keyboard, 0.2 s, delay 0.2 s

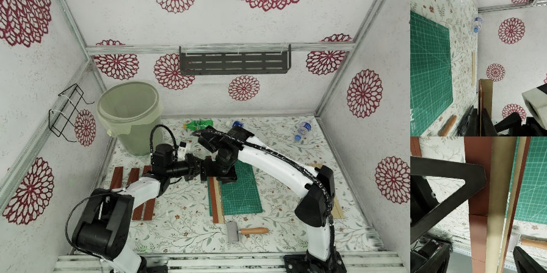R 18 689 368, -25 97 -2, 97 25 7, 76. L -5 700 444, 91 25 32, 26 -97 2, 4. Camera 878, -1 77 64, 100 2 0

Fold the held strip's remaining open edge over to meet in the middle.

L> x4
